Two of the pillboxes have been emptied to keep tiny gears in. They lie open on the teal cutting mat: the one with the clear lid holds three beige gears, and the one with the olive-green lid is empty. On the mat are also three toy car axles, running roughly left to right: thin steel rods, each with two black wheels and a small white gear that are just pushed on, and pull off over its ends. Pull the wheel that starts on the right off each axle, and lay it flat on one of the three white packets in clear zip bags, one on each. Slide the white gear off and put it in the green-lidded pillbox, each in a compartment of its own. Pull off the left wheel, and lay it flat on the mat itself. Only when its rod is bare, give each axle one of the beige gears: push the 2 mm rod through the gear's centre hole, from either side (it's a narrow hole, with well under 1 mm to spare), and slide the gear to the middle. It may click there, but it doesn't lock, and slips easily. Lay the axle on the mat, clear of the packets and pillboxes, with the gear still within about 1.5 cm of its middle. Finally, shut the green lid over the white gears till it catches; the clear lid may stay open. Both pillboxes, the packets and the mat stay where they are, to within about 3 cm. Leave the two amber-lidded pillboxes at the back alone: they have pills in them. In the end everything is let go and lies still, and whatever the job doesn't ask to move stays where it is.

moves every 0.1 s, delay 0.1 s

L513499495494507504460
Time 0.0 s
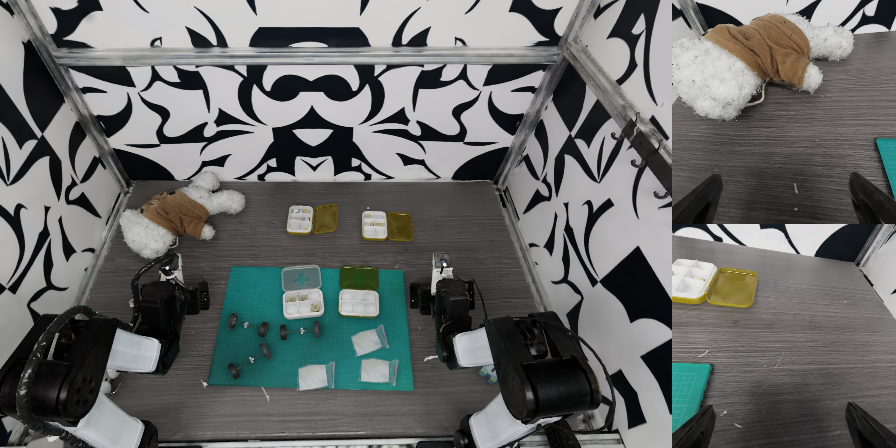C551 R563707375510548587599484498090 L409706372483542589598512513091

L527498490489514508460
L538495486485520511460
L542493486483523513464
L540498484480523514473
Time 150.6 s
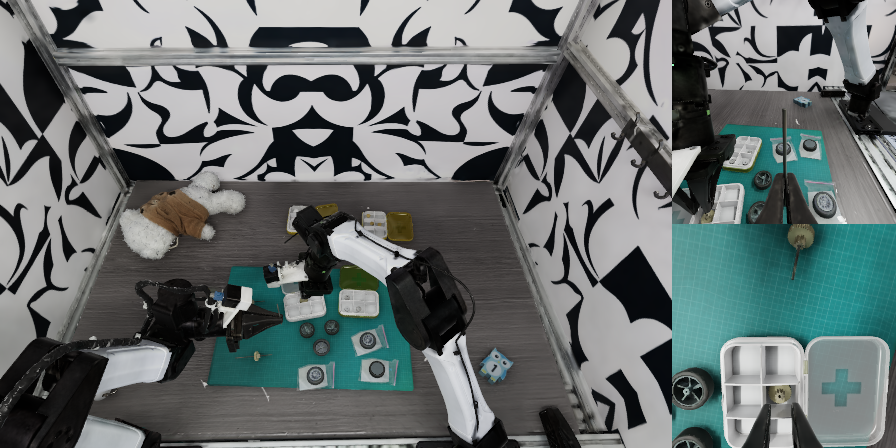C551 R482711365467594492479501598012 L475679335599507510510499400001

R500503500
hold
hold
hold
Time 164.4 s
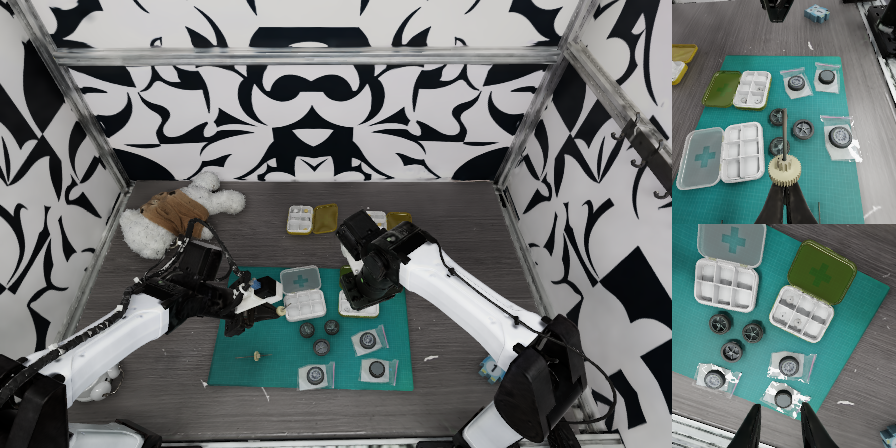C551 R516681349489598519593503538026 L471687341577562510508506401001

R526541548494515498500 L475541494492502535500
R516540547495513498500 L474540496492502535500
R509537548497513498500 L474539496492501536500
R503532550498513499500 L473537497493501536500
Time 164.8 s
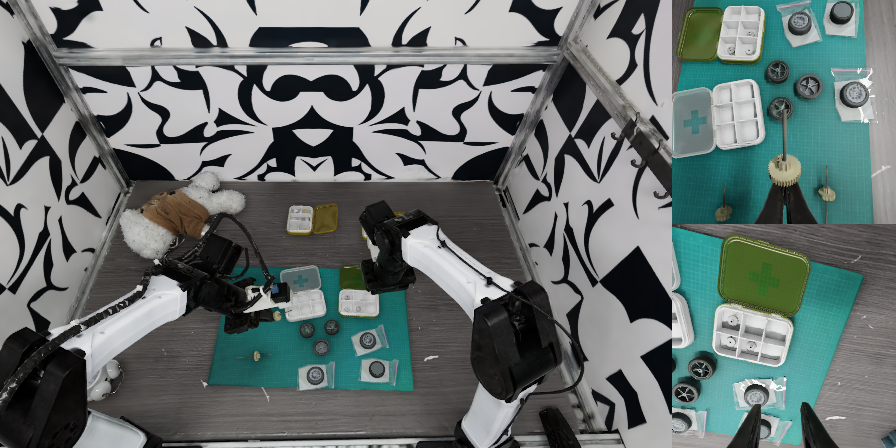C551 R526695361496599511598502519026 L467696343555583507505506400001

R503532550499514499500 L472536496493501536500
R505533549498515499500 L472538496493500534500
R507536547497516498500 L472541495493500532500
R504525534498511498500 L476538493494500524500
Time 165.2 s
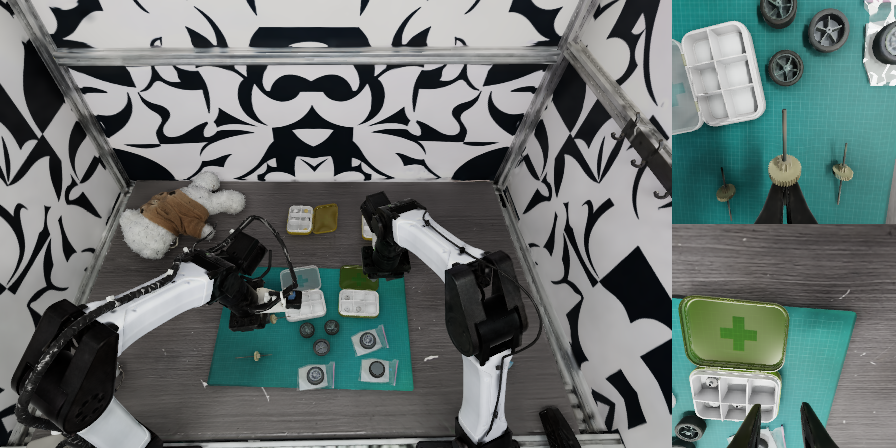C551 R528705375498600507600501505026 L463705345527596505502505400001

R501515519499507499500 L481533491494499517500
R500506507 L486527491495499511500
R499502505 L489527490495499507500
R499502505 L491524488494499505500
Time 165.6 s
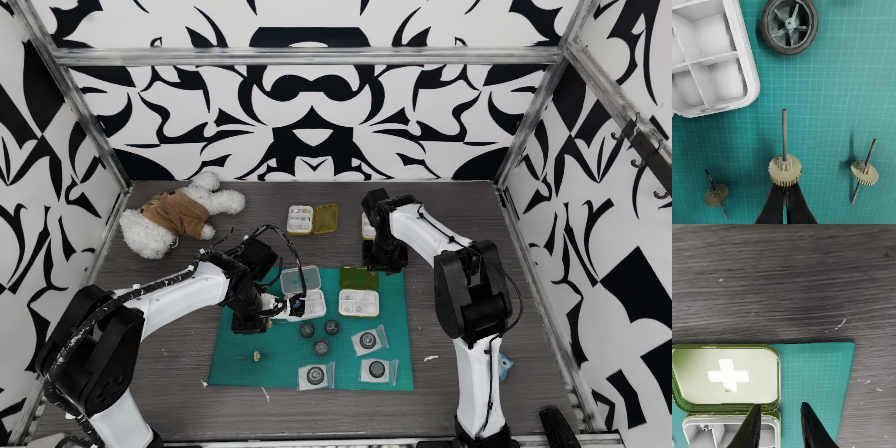C551 R528709381499600506600501497026 L460712346513599505501505400001

R499502505 L491520486493499505500
R499503504 L492515487494499504500
R500505502 L492513487494499504500
R501506500 L492513486493499504500
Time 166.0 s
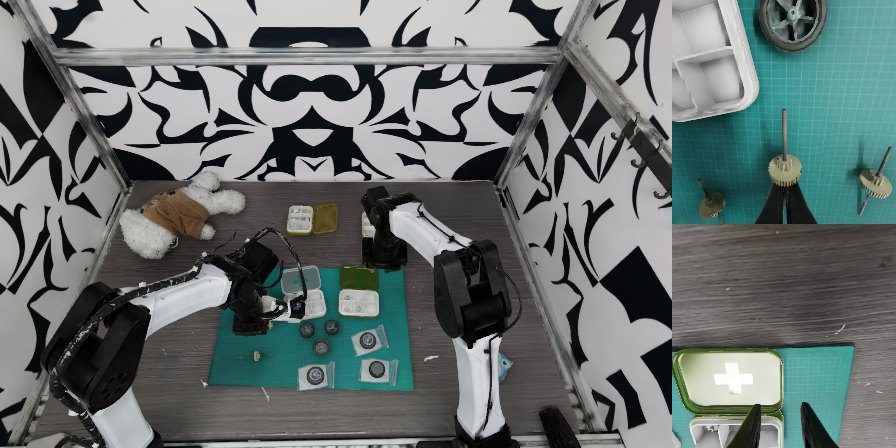C551 R528709382498600508600502496026 L459715347513599506501505400001

R501504500 L491513485493499505500
L492511486493499504500
L494508489495499503500
L496503493497499502500
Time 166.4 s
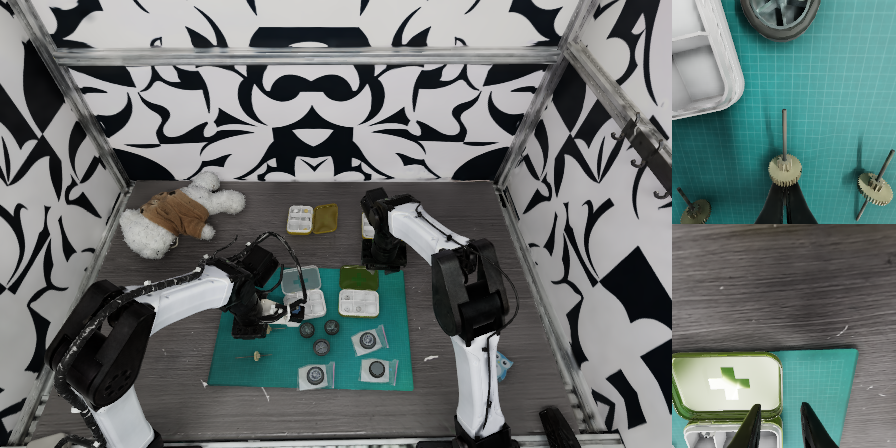C551 R528710382499600506600501496026 L458717345511599502501502400001

L498501496
L499500498
hold
hold
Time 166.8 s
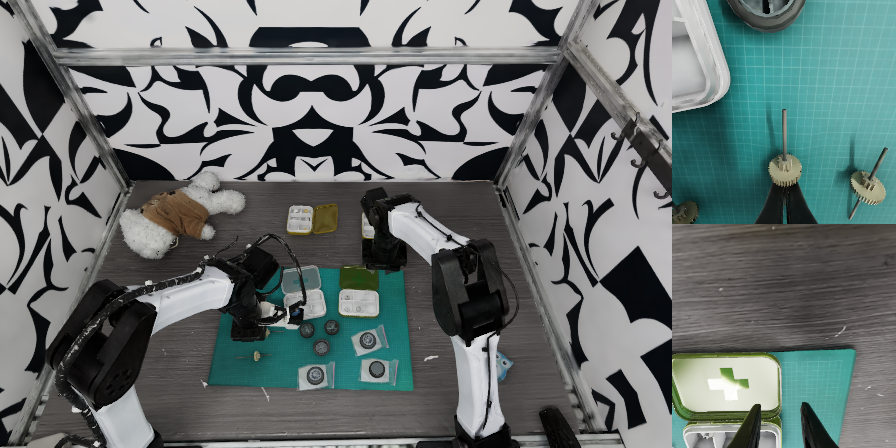C551 R528710382500600507600501496026 L457718343509600500502500400001

hold
hold
R499503498500499500500 L501499500500500500540
R497507497 L501498500500500500540
R498510497 L500489500500500500540
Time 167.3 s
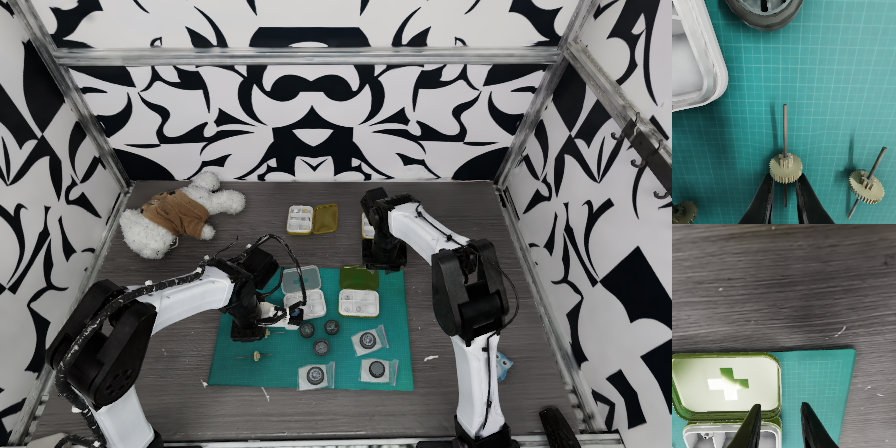C551 R528710382500600507600501496026 L457718343509600500502500400027

R498513496 L500480501500500500526
R498515496 L502463504497499492518
R498515497 L506446509495497484505
R499516497 L519449520493497477500
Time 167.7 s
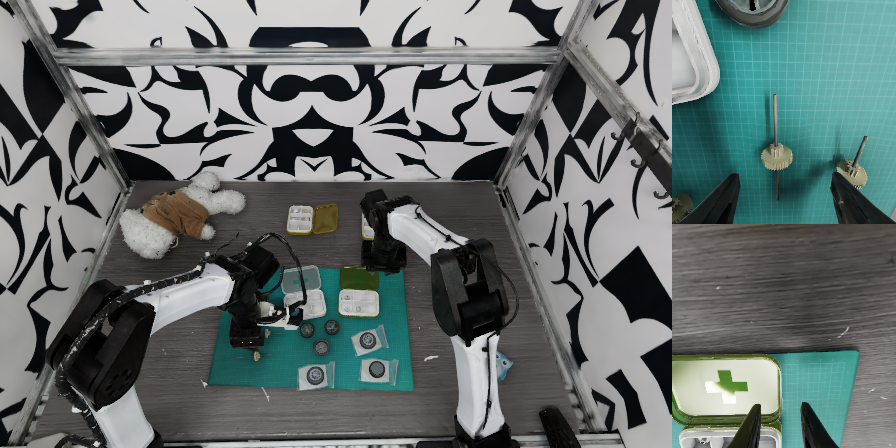C551 R528712382500600507600501496026 L457714342509599496502496400065

R499516496 L529458529491497473500
R499516497 L541473533489499471500
R499516497 L547487533486500471500
R499514497 L548490534485500471500
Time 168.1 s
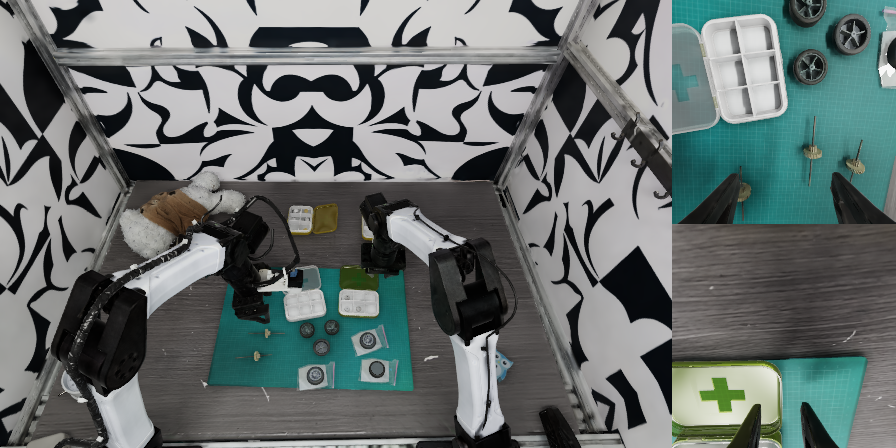C551 R528714382500600507600501496026 L465704354531595491506489401065

R499511496 L549486537486499470500
R499509496 L550481539488499469500
R499508496 L549480539488498469500
R499508496 L548480538487498469500
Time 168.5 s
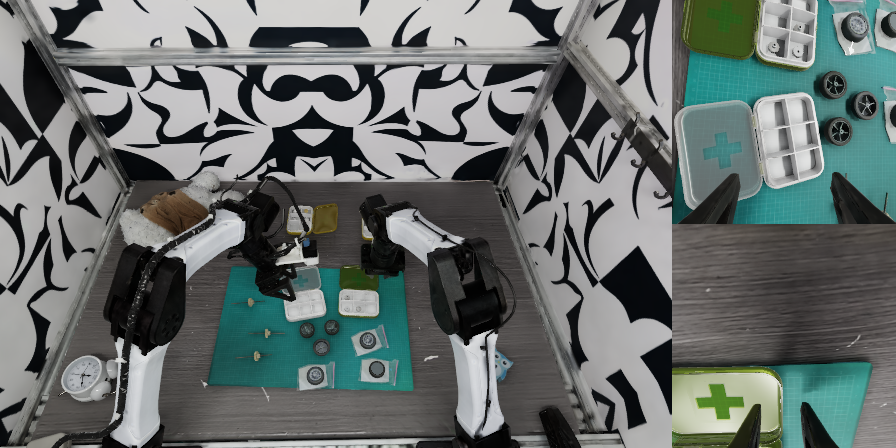C551 R528715382500600507600501496026 L478704368553583481504475403065

R499508496 L547480538486497469500
R499506496 L531482524488498476500
R500504498 L516483509491498484500
L504483498493499490500
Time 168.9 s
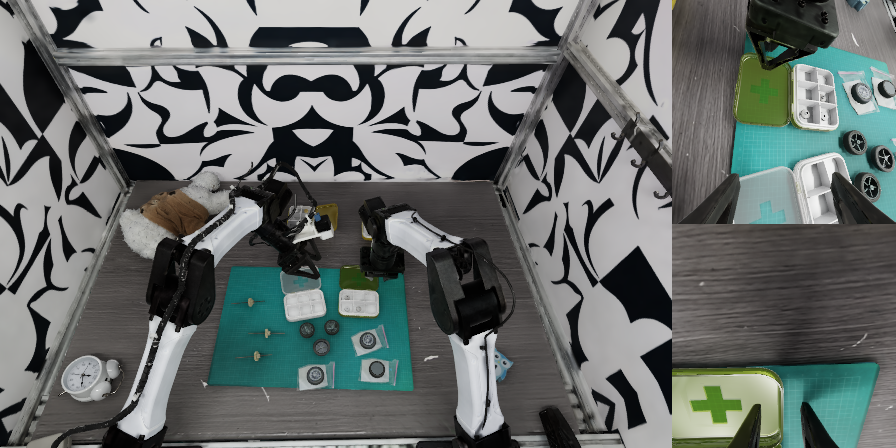C551 R528717381500600506600500497026 L491704379570567475499466406065

L502483500497499492500
L502485503499499493500
L501486504500499493500
L501487504500499494500
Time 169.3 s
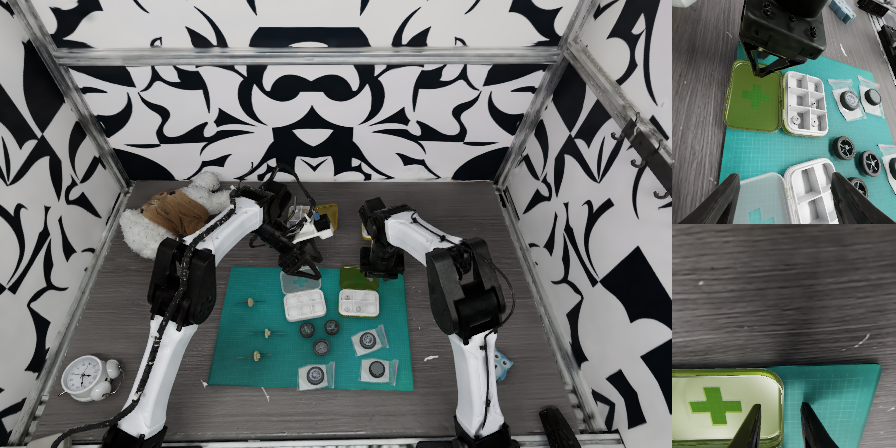C551 R528717381500600506600500497026 L492702378573562473498462408065

L501490503501499496500
L501493502
L501495501
L501496501
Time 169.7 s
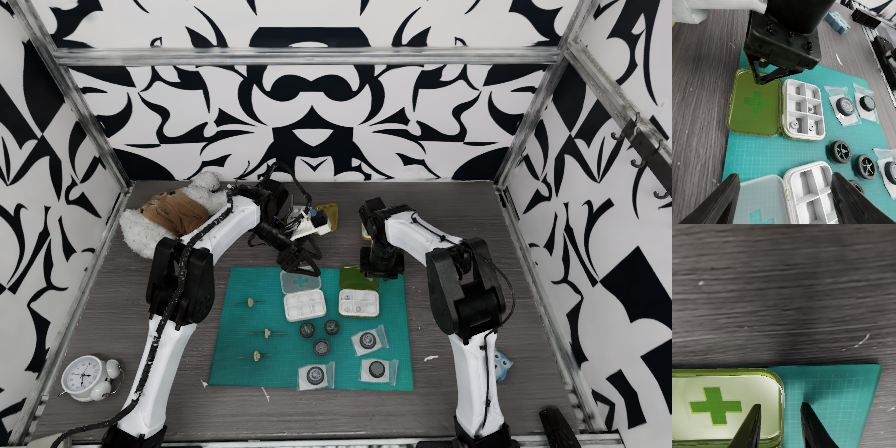C551 R528717381500600506600500497026 L492700379576559473497461408065

L501497501
L501497501
L500497501
L500497500
L500497499
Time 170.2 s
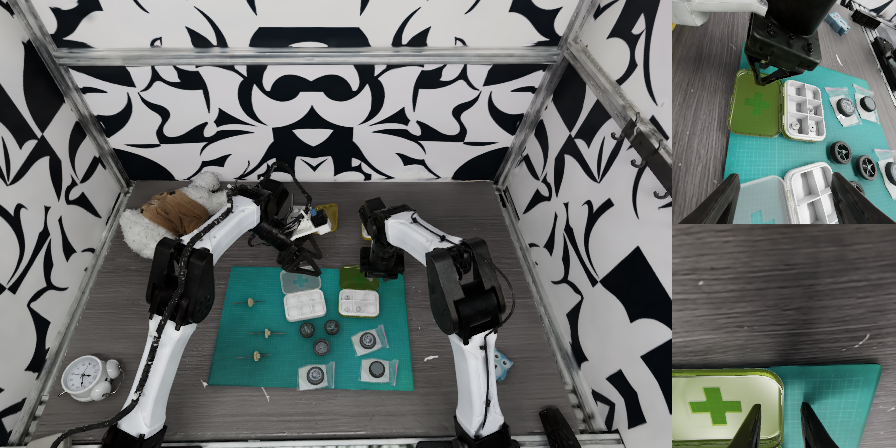C551 R528717381500600506600500497026 L492700379576559473497461408065

L500498499
hold
L499502499
L499503499
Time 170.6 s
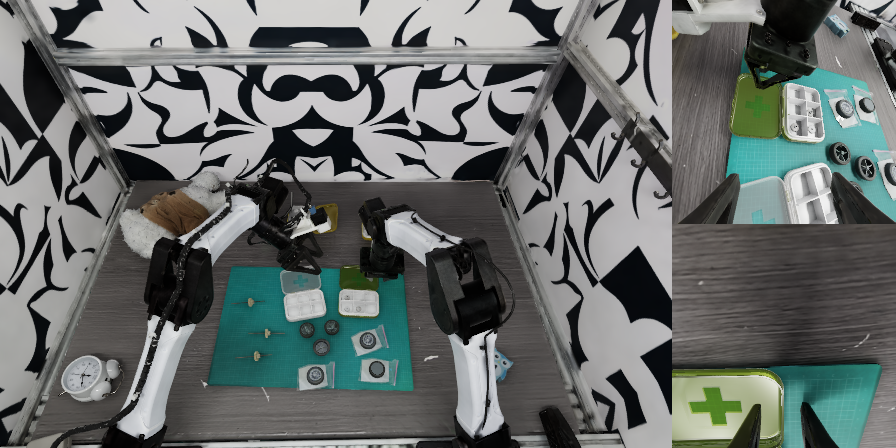C551 R528717381500600506600500497026 L492699379576559474497463407065

L499503499
L500503499
L499503500
hold
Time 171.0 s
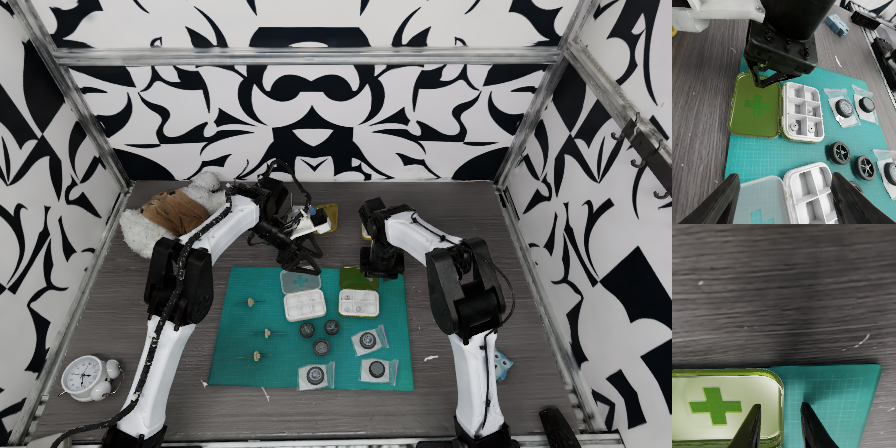C551 R528717381500600506600500497026 L492699379576559474497462407065

hold
hold
R499500500500499500474
R499500500500499500474
R500500500500499500491
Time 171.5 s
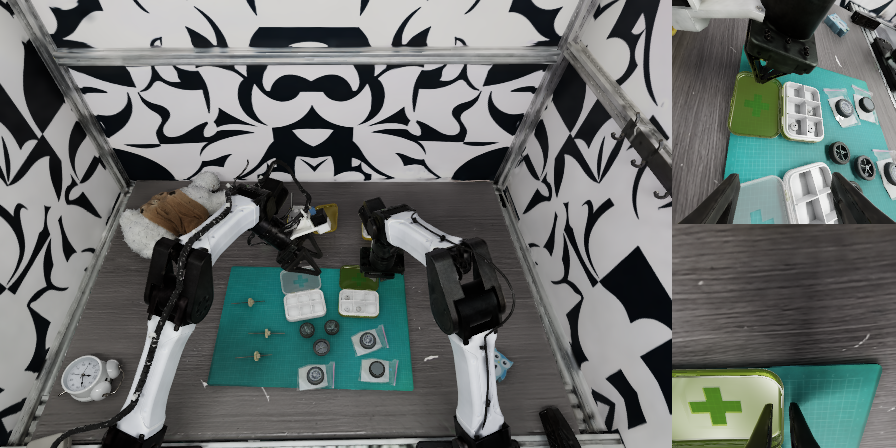C551 R528717381500600506600500497005 L492699379576559474497462407065

hold
hold
hold
R499496500507500500500
R498492501515500499500
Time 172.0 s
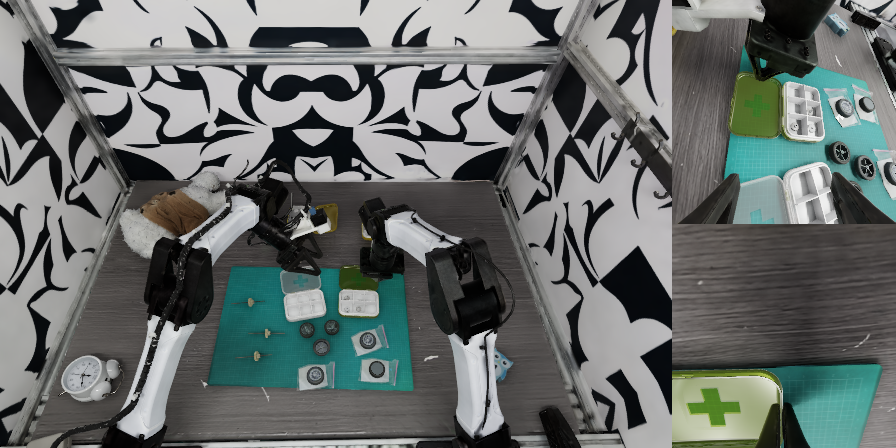C551 R528717381500600507600500497001 L492699379576559474497462407065

R498489500521501499500
R498486502525501498500
R498486502526502498500
R499483506527502499500
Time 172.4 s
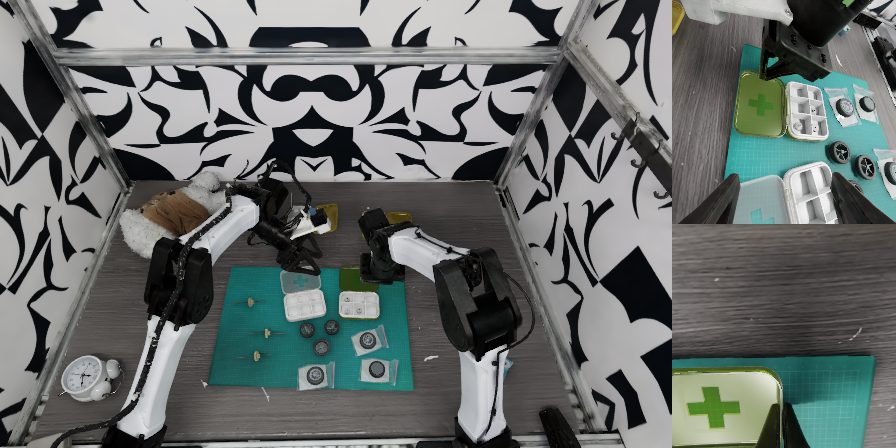C551 R528717380500597525600500499001 L492699379576559474498462407065

R498482507528502500500
R498482507528503500500
R499482506528503500500
R499482505528503500500
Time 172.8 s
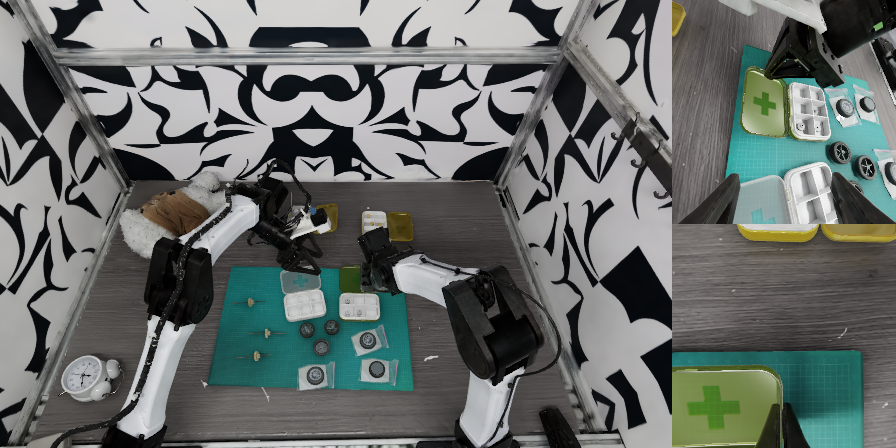C551 R528715379501588548600499500001 L492699379576559474497463407065

R499483504528503501500 L509504500
R499483503529503501500 L517507501501501499500
R499484502529502501500 L521512500
R498484501528502500500 L525520497
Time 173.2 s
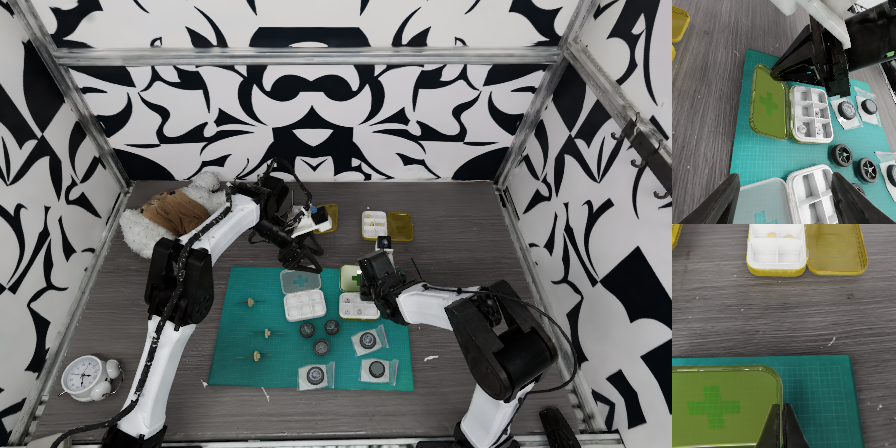C551 R528712378502572570600500498001 L493698380577559475498464407065

R498484500528501500500 L527525495497501501500
R498485499527501499500 L526526494496500502500
R498487501520500500500 L527523495496500502500
R498489503513500500500 L528516497
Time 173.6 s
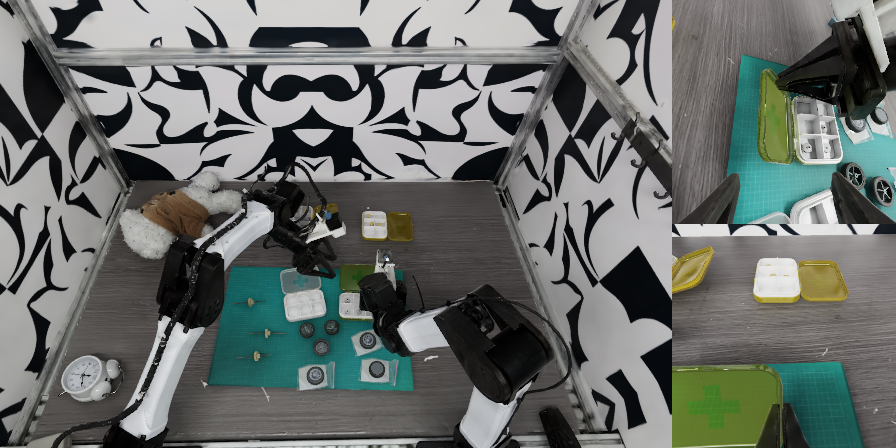C551 R528711377502552585600500498001 L501703379576559474496463407065

R498490503507500501500 L530509498
R498491503505501501500 L530507497
R499491503505501501500 L521507497
R499491503505501501500 L512509499
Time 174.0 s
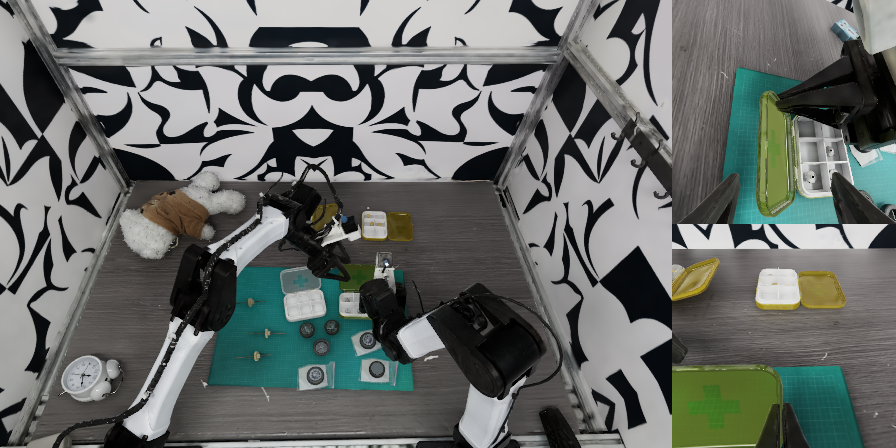C551 R528710377502548588600499498001 L510704378576559473496464407065

R499492503504501501500 L504510500
R499492503503501502500 L501510501
R499494503503501502500 L500510501
R499494503 L500510501
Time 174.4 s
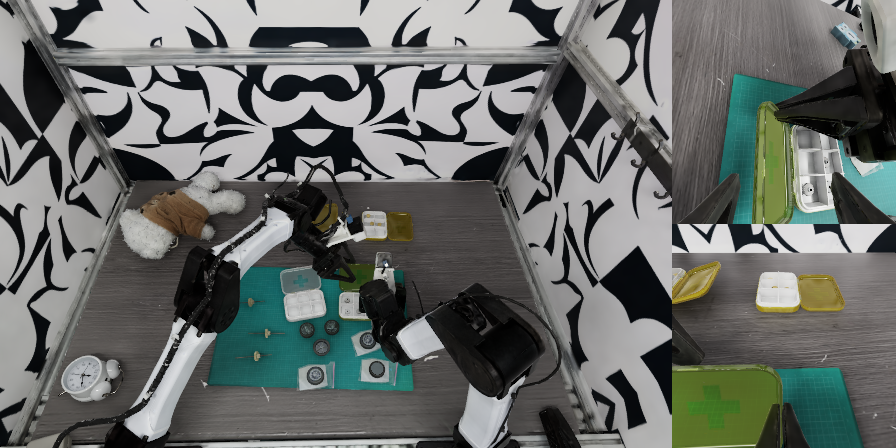C551 R528710377502546589600499498001 L512704378576559473496463407065

R499495503 L500509501
R499497502 L500506500
L500502500
hold
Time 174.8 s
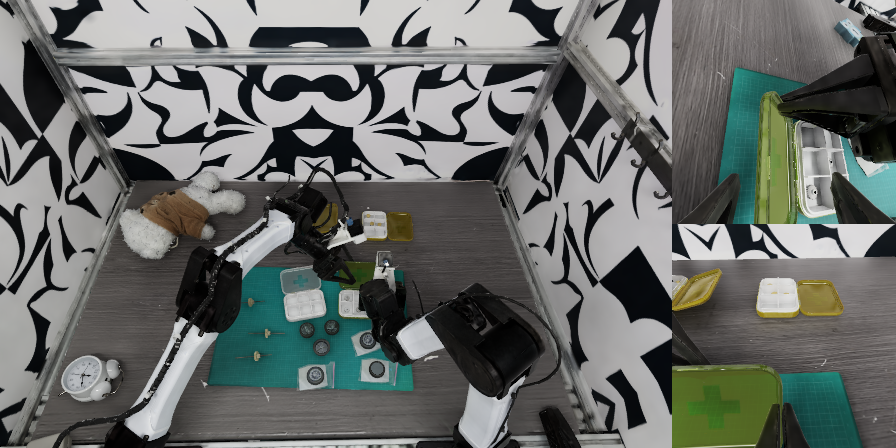C551 R528708378502544590600500497001 L512707378575560473497462408065

hold
hold
R499499500500500500516 L500496498500499499500
R499499500500500500516 L500493496500498499500
R499496491500500500512 L500491492
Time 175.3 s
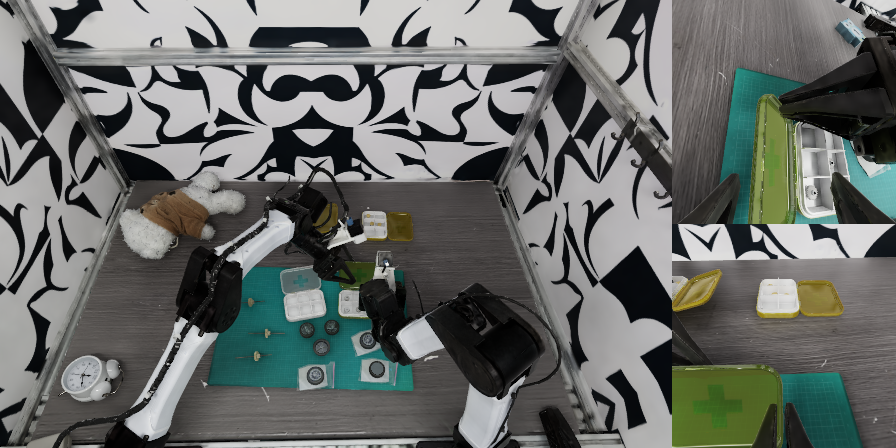C551 R528708378502544590600500497010 L512708378576560473497461408065

R499492482 L500480492
R516484481 L503471496505500497500
R535477484 L504469498506500497500
R548474489 L505471497505501497500
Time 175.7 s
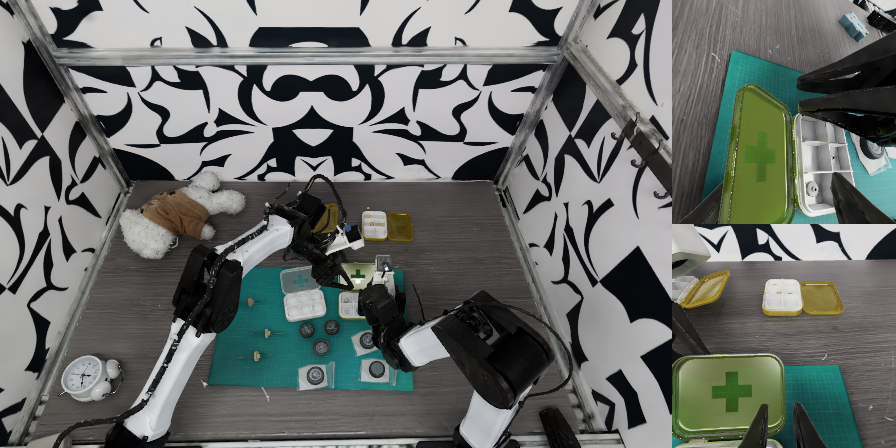C551 R528705374501543590600501498016 L511710376575560473500459409065

R549478490497500498500 L504474493503501498500
R544483488495497497500 L504474491
R540486486494495496500 L504471489
R524497487493494496500 L505469487
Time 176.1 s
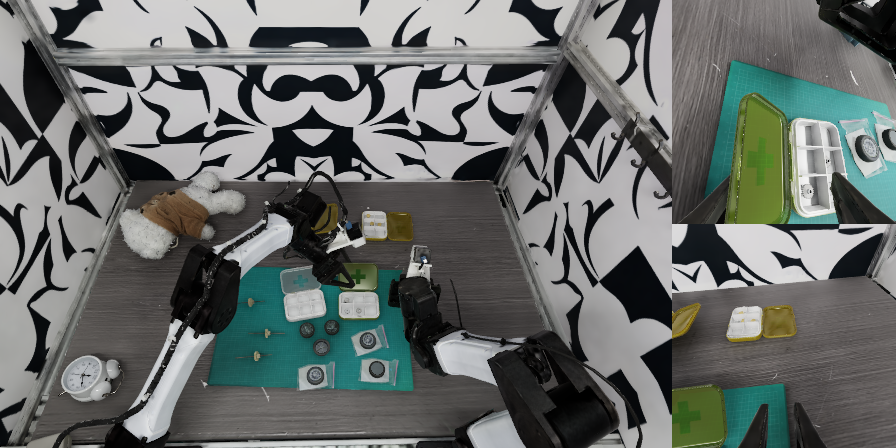C551 R546693373506539592600504491016 L511708376576560473499460408065

R507507489493493496500 L505469486503501498500
R496516491492492497500 L505470486503500498500
R495516492493494498500 L504472486503500498500
R497512493494496498500 L503474484503500498500
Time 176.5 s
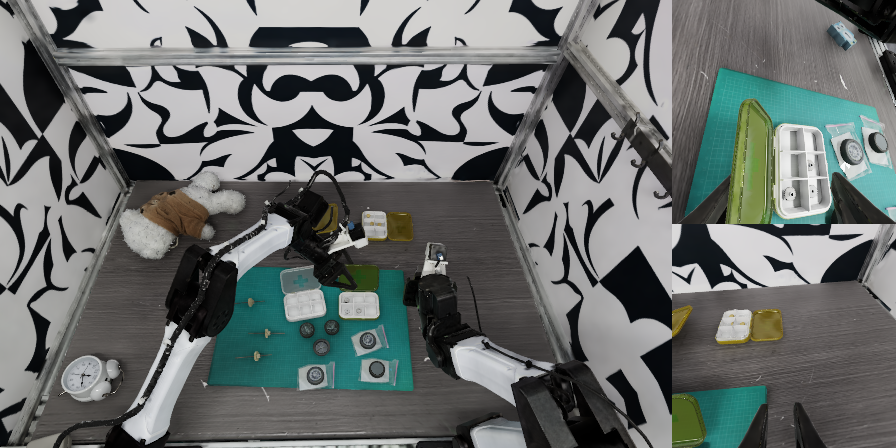C551 R551691372505540591600502493016 L512704372575560473499460408065

R497510494495496498500 L503476482503500498500
R499508495496497499500 L503479478503500498500
R500504496 L504480476503501498500
L505484474504501498500
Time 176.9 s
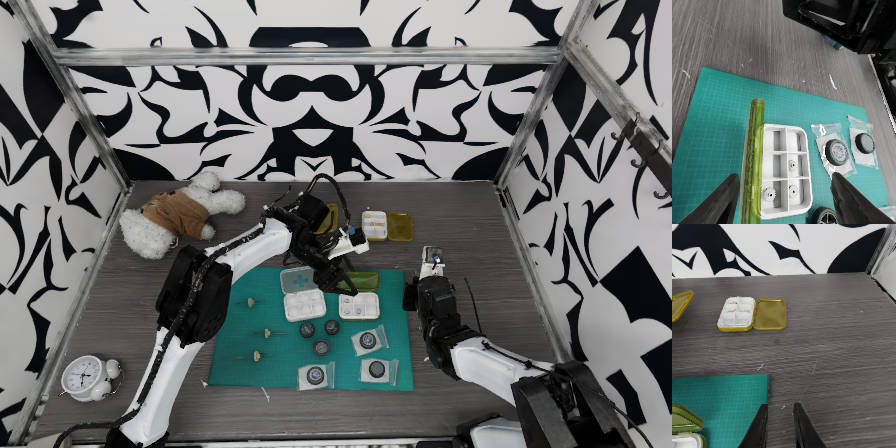C551 R550694371503545589600500497016 L512702366575560473500459409065

R501497500 L505488473504500497500
R501497501 L504494474504500497500
R501498501 L505498477504500497500
R501498501 L506502484505500497500
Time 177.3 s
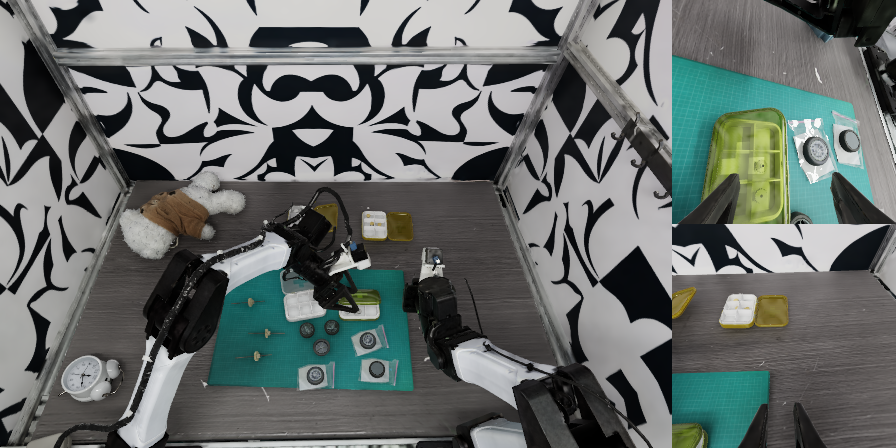C551 R550694370502545589600500498016 L513704357574560471499458409065

R501498501 L506504487505500496500
R501498501 L505505489505499497500
L504511488503500499500
L503512489
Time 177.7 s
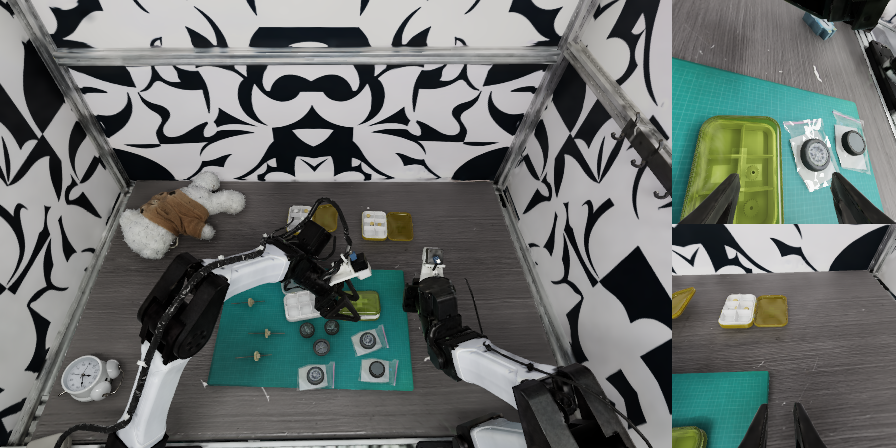C551 R550694370502545589600500498016 L514707354577559474498461408065

L502511491
L501507494
L499507494
L498507494
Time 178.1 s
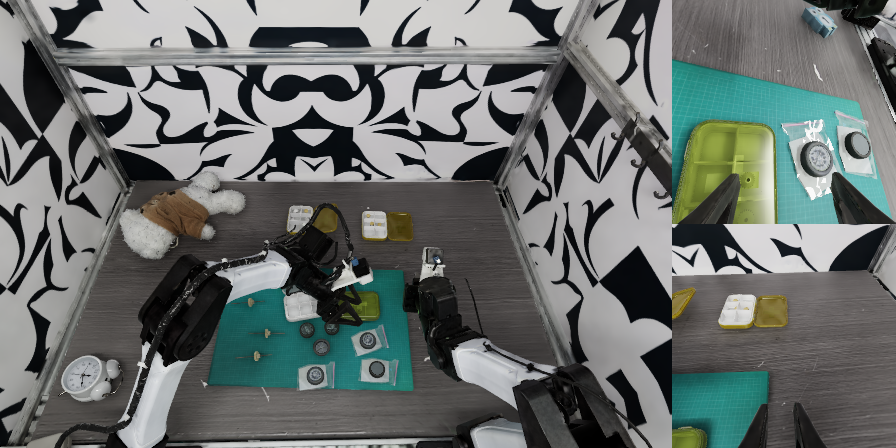C551 R550694370502545589600500498016 L515709353577558475497463407065

L497507493
L497506493
L497506493498500502500
L497506493498499503500
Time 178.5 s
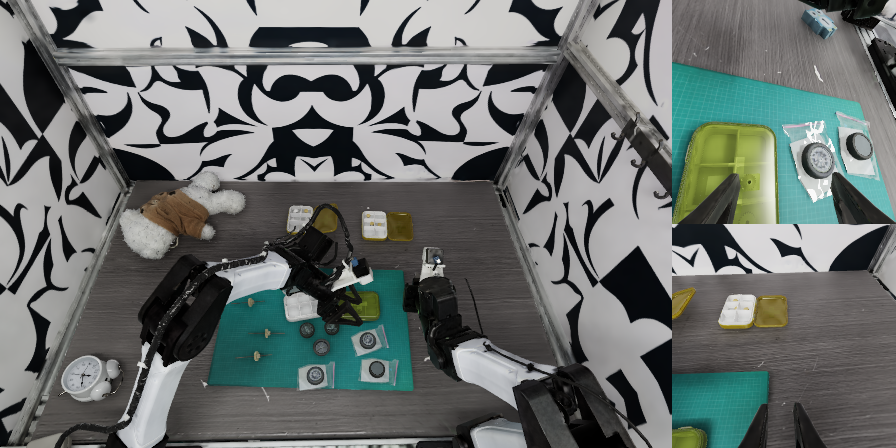C551 R550694370502545589600500498016 L516709353578558475497464407065

L497506494498499503500
L497506494497500503500
L497505495497500503500
L497505495497500503500
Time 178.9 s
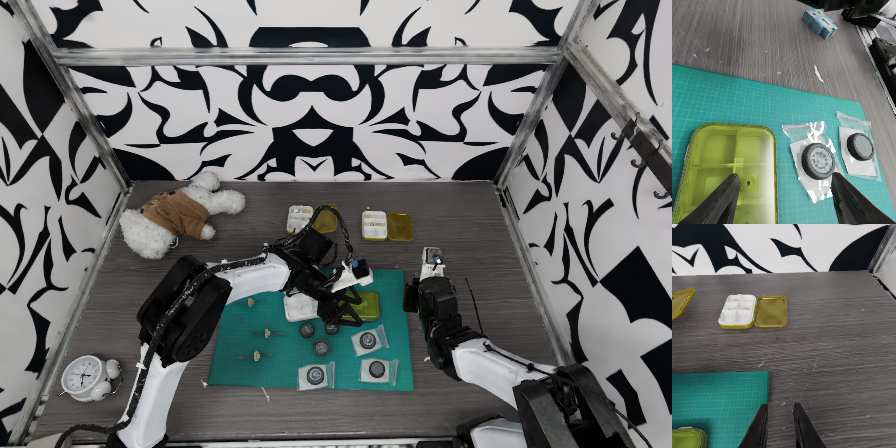C551 R550694370502545589600500498016 L516709353578558476497465406065

L497505495497500503500
L497505496497500503500
L497505496497500503500
L497505497497500503500
L497505498498500502500
L497504498
